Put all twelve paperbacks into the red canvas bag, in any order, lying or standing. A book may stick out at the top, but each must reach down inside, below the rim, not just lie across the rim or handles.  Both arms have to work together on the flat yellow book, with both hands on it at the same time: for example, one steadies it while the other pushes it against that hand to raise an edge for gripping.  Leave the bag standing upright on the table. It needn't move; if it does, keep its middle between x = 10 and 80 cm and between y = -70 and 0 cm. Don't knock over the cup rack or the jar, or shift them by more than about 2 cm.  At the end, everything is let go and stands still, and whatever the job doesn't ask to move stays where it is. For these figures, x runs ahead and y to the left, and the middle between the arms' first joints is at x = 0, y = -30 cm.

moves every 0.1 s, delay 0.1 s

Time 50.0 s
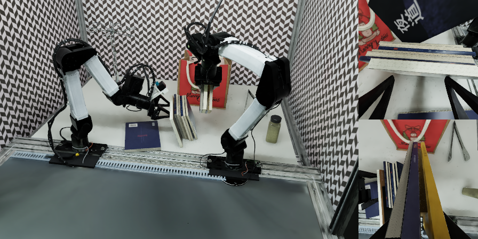C532 R533629517504587550600501490046 L496662528593536507508499400093

R499472468485513522490
R493468474490513525490
R486467481492512527490
R481468486493511528490
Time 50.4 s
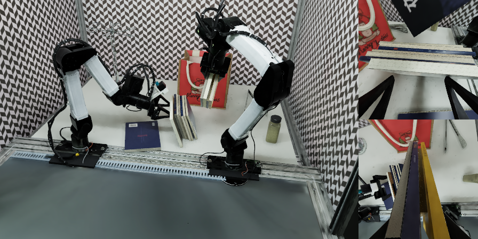C532 R536616512497588548595518474046 L496662528593536507508499400093

R477468493494510528490
R473468499495509529490
R471468506496509529490
R470466510497508530490
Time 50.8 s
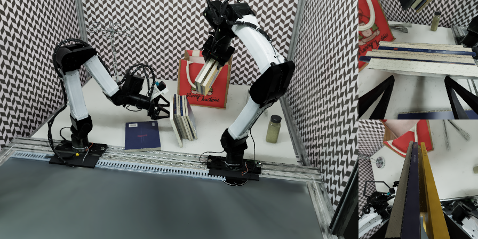C532 R535602513487584553584538461046 L496662528593536507508499400093

R470465514499508531490
R469463518500507532490
R469462522502506532490
R468459528504505533490
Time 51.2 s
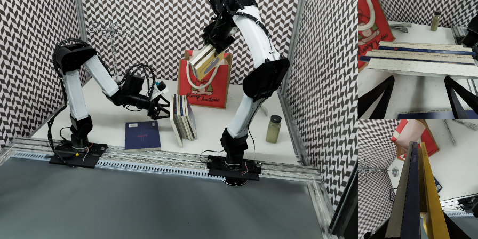C532 R534590519481578560566556449046 L496662528593536507508499400093

R468459535505504533490
R468457541507504534490
R470459547508503534490
R471461549510502533490
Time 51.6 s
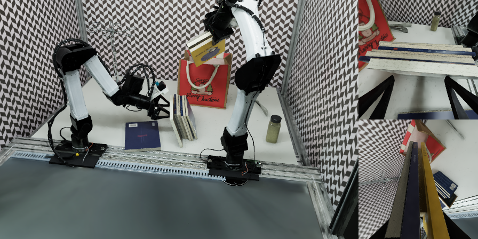C532 R534581530478571567541569440046 L496662528593536507508499400093

R471464543510499529490
R473468544510498528490
R475470546509497528490
R478472547509497527490
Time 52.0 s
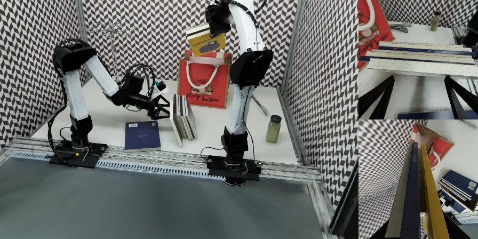C532 R535579540479568570523574436046 L496662528593536507508499400093

R480477550508498526490
R481481550508497525490
R482483547508496524490
R479480538509493522490
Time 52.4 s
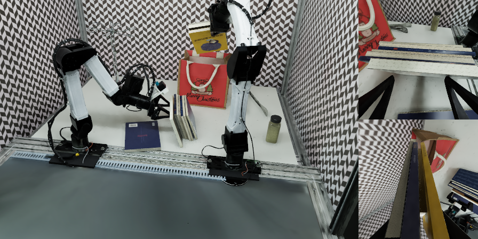C532 R538581553481568571504573431046 L496662528593536507508499400093

R478479533510492520490
R478478528511491519490
R478478525511490519490
R478478524511490518490
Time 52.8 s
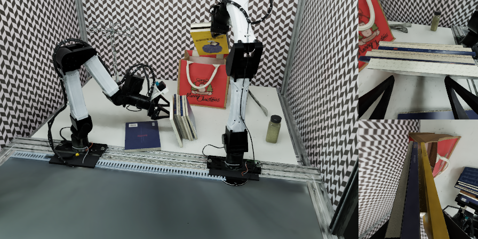C532 R541585561482569570492570429046 L496662528593536507508499400093

R478480523511489517490
R476481521510489516490
R476480519511488515490
R475480519511488515490
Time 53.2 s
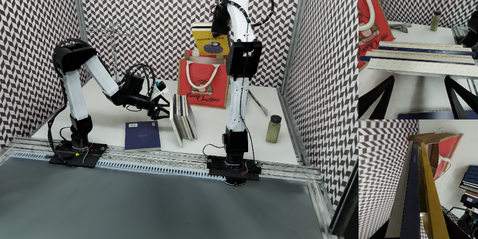C532 R542586565483569570486569429046 L496662528593536507508499400093

R476480519511487514490
R477482519510487514490
R476481517510487514490
R475478514511486513490
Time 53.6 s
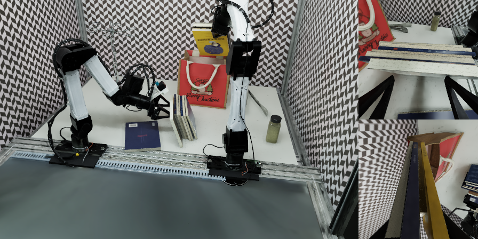C532 R543588567483570570483568428046 L496662528593536507508499400093

R473474511512486513490
R473472509513485513490
R473472509513485513490
R473473509513485512490
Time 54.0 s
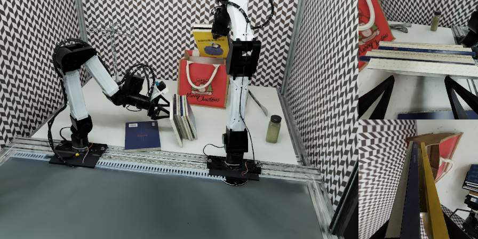C532 R544588568483570569482567428046 L496662528593536507508499400093

R474474509513486512490
R475476507511486511490
R477479505510487509490
R480483502507489508490
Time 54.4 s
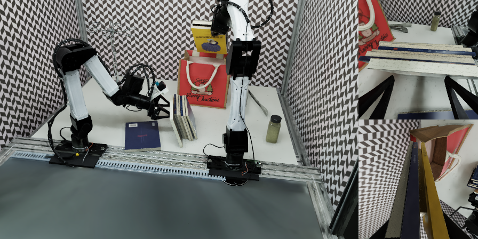C532 R542585570478565572481570431046 L496662528593536507508499400093

R482487500506490507490
R485490499504492506490
R488492498503494505490
R491490498503496503490
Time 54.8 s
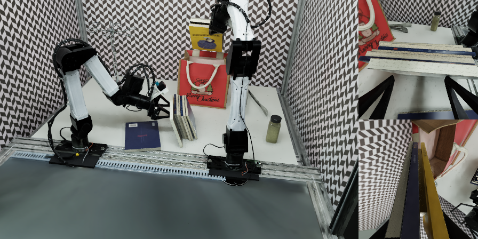C532 R538584571470562572482571432046 L496662528593536507508499400093

R494490498503497502490
R497491499503498501490
R498491500503499501490
R499492500503500501490
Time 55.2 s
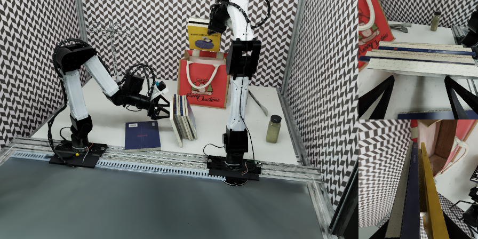C532 R537584571467562572483571431046 L496662528593536507508499400093

R500493500503500500490
R500495501
R500496501
R500496502
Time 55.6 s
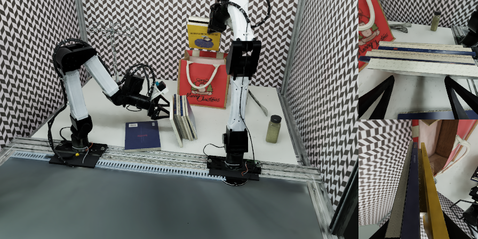C532 R537583570467561572483571432046 L496662528593536507508499400093

R501497502
R501497502
R501498502
R500498502
R500498502
R500498502
R501498502
R501498502
R500498502
R500498502
R500499502
R501499503
R502512509497501501490
R504526516492501502490
R505539522488500503490
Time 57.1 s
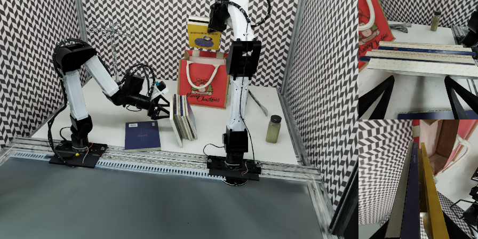C532 R537582570467560573483572433046 L496662528593536507508499400093

R506550529484500504490
R505560536481500505490
R502565537479499505490
R501562532481498506490
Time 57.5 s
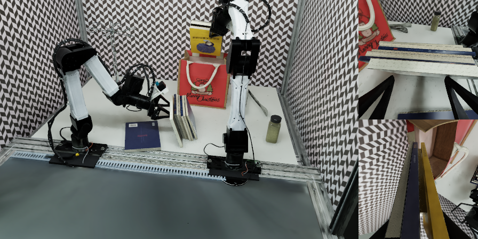C532 R540591577467566568480565427046 L496662528593536507508499400093

R500555525483498506490
R500550519485498507490
R499552518485498507490
R498557519485497507490
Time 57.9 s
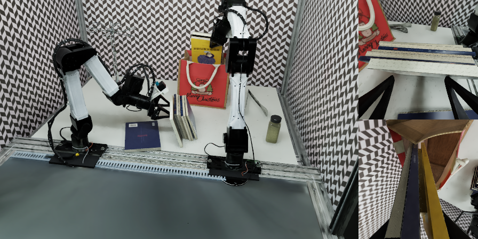C532 R543606586466573559478555419046 L496662528593536507508499400093

R498562519484498507490
R498568517482498507490
R498570514480498507490
R497565510480498507490
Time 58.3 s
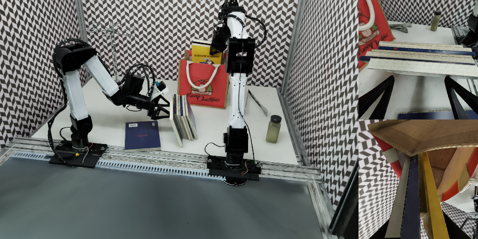C532 R544616592465576554477549416046 L496662528593536507508499400093

R496560504480498508490
R495554499481498508490
R495541487482496509490
R495532476482494509490
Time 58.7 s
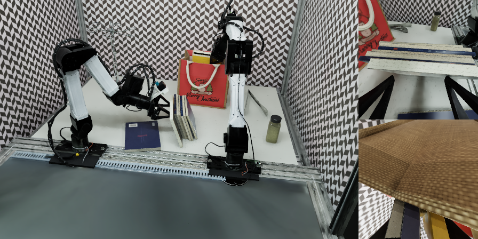C532 R545632596464582545476539411046 L496662528593536507508499400093

R494525467480492509490
R493525460477492509490
R492525452475491509490
R490524448474491509490
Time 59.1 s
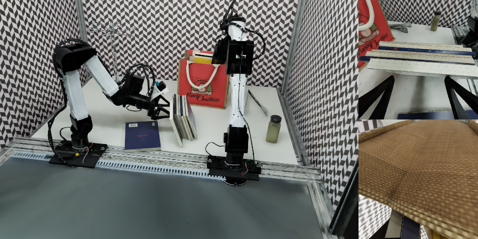C532 R547632594462582542480537409046 L496662528593536507508499400093

R489523443476491509490
R489522437478492509490
R489519430479492509490
R489511429482493508490
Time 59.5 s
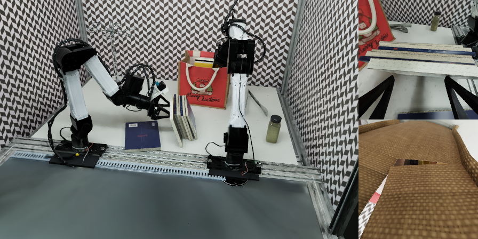C532 R547637584459585531487529405046 L496662528593536507508499400093

R492506445485503509490
R494506460487512510490
R493511471487512510490
R493518477486509509490
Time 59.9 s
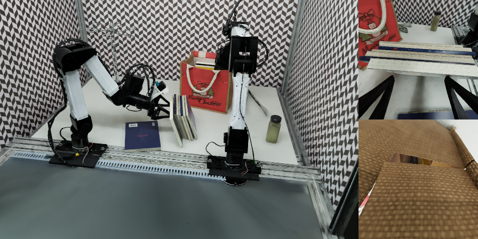C532 R547636576459585533484529406046 L496662528593536507508499400093

R492520478485505509490
R492519476484503508490
R492516473483502508514
R492515471482501508513
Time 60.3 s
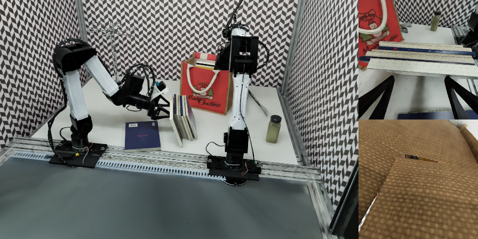C532 R547637578460583538479531407046 L496662528593536507508499400093

R492516470482501508512
R495526466477502506500
R498538465473502503500
R499541465473502502500
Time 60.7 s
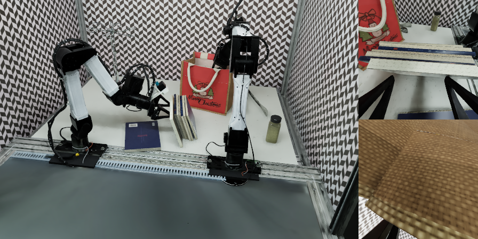C532 R546630579455578544478538410058 L496662528593536507508499400093

R498530465474501501500
R498517465475501501500
R499495466479501500500
R498475466484500500500
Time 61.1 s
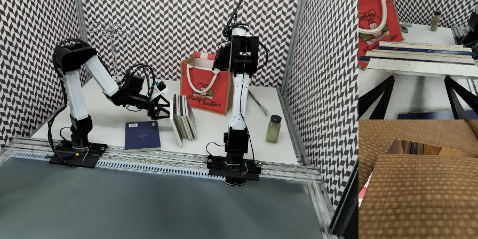C532 R545634577454581537477529407058 L496662528593536507508499400093

R498464466486500500500
R499464467485500500500
R499470468488500501500
R499477467490500501500
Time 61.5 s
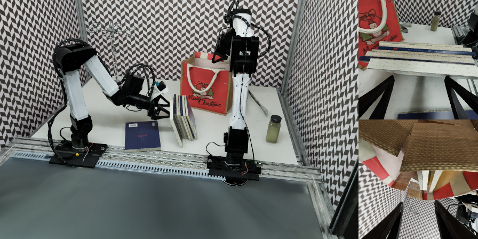C532 R545615577454578542477535409058 L496662528593536507508499400093

R498493465488500501500
R498501469487500501500
R497506471487500501500
R498506472487500501500
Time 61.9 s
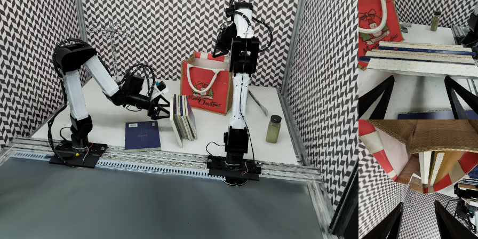C532 R545612575454578542476535409058 L496662528593536507508499400093

R498505473488500501500
R498506473488500500500
R498505475489500500500
R499504478490500500500
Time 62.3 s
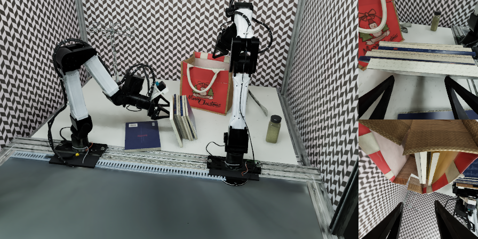C532 R545613574453579539476531408058 L496662528593536507508499400093

R499502481492500500500
R499501485494500500500
R500502489496500500500
R500501493
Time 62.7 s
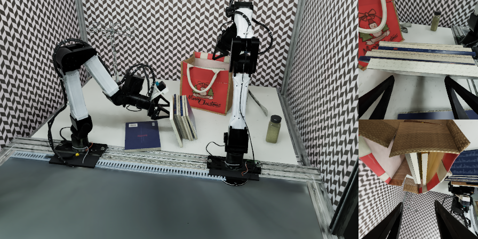C532 R545614570453581535476526407058 L496662528593536507508499400093

R500500496
R500503499
R501504501
R501504501
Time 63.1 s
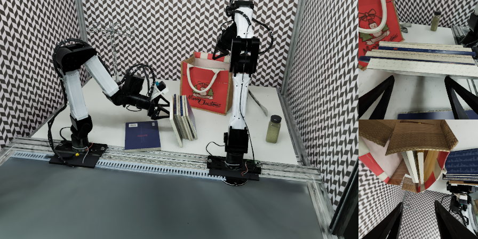C532 R544613568453581534476525406058 L496662528593536507508499400093

R501503502
R501502502
R501501502
R500501502
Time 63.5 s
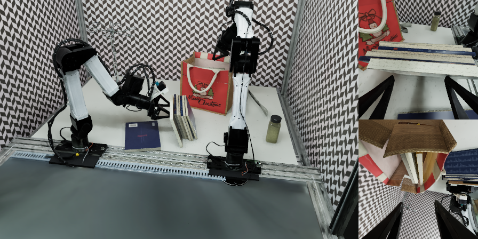C532 R545613568453582534476524406058 L496662528593536507508499400093

R500501502
hold
hold
hold
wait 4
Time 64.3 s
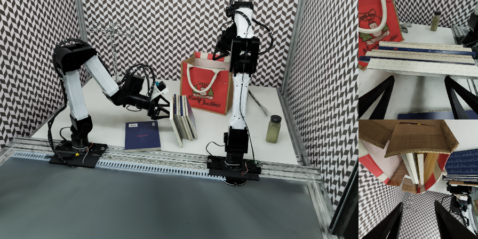C532 R545613569453581534476525406058 L496662528593536507508499400093

hold
R494502493502494494500
R489503486504489488500
R484502479507485484505
R480497476510482482505
R482496475511481481506 L499500503500500500492
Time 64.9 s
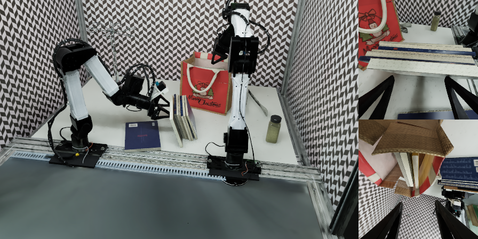C532 R541617565458586530488527405061 L496662528593536507508499400093

R485498477511481480500 L499500506500500500492
R486503478510482479500 L500500509500500500486
R486506478509482479500 L500499512500499500490
R487507479510482479505 L500500513501499500486
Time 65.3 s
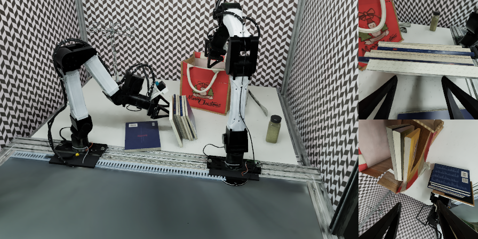C532 R535617556468590529513535407065 L496662529593536505507498400079

R488506479510482479505 L500500513501499500491
R489506480511483479505 L500500514502499500486
R489506480511483479500 L500500514502499500490
R490508481511483479505 L500500511502499500495
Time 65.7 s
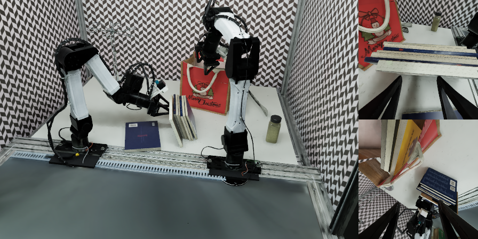C532 R529621547480593530539535415072 L496662531593536505507497400062

R490508482510484479500 L500500508
R491508482511484479500 L500500505
R491508482511485479500 L500500505
R491508482511485479505 L500500505
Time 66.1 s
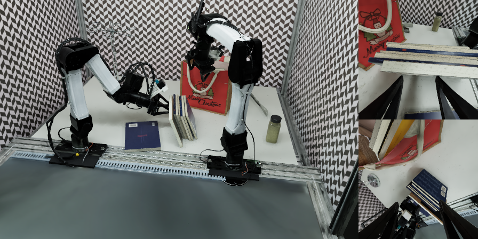C532 R523626538492594533562530428076 L496662532593536506507497400059

R491507483512486479505 L500500505
R492508483513486479505 L500501505
R492508483513487479500 L501500504
R492507483514487479505 L501500502
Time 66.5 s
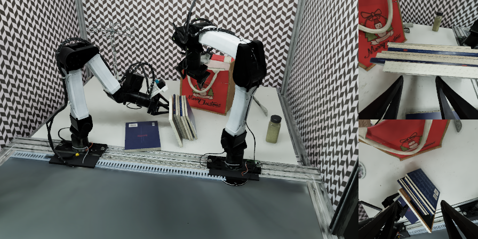C532 R518631530504592540580521444082 L495662533593536506507498400059

R491505484515487480500
R492506483516488481500
R492505483517488482500
R492504482518488483505
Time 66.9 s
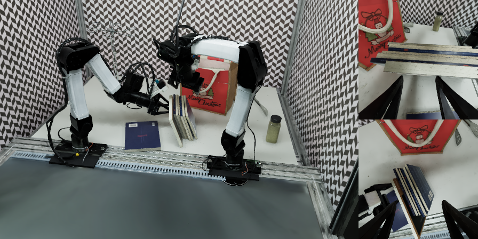C532 R513636522514585550592507463086 L496662533593536506507498400059

R491503482519488484505
R490503482519487486505
R490503482519487487500
R494500490515492491500
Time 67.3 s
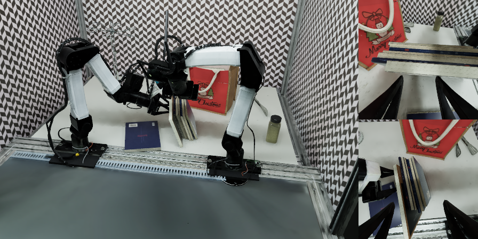C532 R508640513516575564598495481092 L495662534593536507508498400059

R495499492513493492500
R495500493512494493500
R495503490511492492500
R496502492510494493500
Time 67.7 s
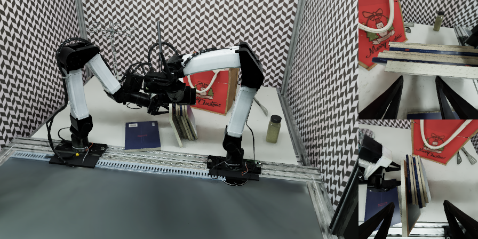C532 R505641508513568572599490491093 L495662534593536507508499400059

R497500495509496495500
R497499496508496496500
R498500496507496496500
R498500495507496495500
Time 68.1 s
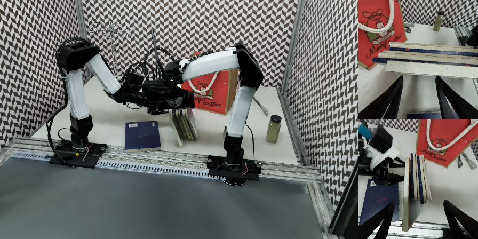C532 R503643505510564576599487498093 L495662534593536507508499400059

R498500495507496496500
R498500495507496495500
R500500497506497496500
R500498500506499497500
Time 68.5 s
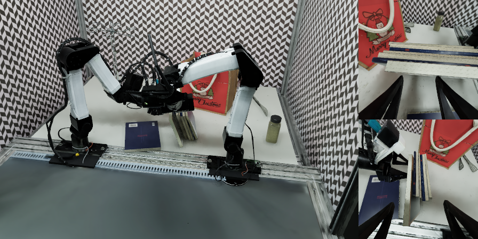C532 R502644503508562578599484502093 L496662534593536507508499400059

R501497502505500497500
R501497502505500498500
R501497502505500498500
R501496502505500498500
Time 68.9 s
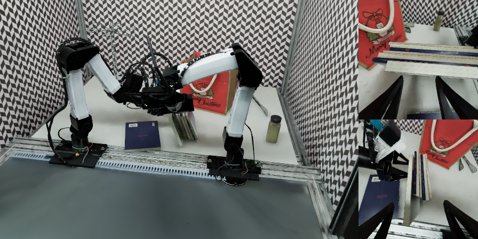C532 R502644503508561579599484502093 L496662534593536507508499400059

R502497501504500498500
R503498501502500497500
R503498501
R502499500
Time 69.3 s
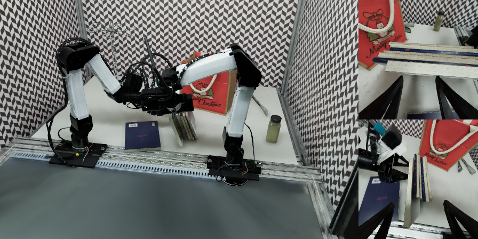C532 R502644503509558581598483502093 L496662534593536507508499400059

hold
hold
hold
hold
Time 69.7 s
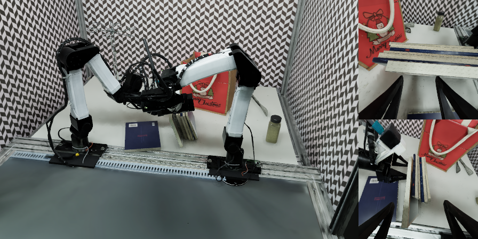C532 R502644503510558581598481502093 L496662534593536507508499400059

hold
R502514500503499497500
R506528499506498493500
R510541499509498490500
R506533500508499494500
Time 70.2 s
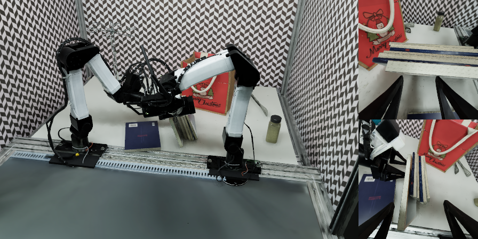C532 R504648503513555583597474503093 L496662534593536507508499400059

R504530503508499500500
R504531506508499505500
R506531505507498505500
R501524514504499505500
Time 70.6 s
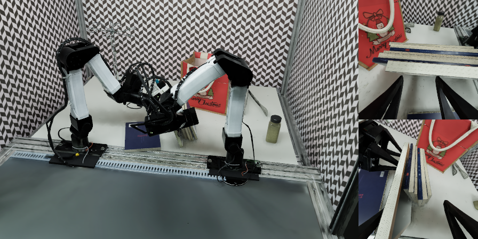C532 R509661503515547587594466502093 L496662534593536507508499400059

R496514522503499506500
R494507529502499505500
R495502530501499504500
R496501527 L499503499
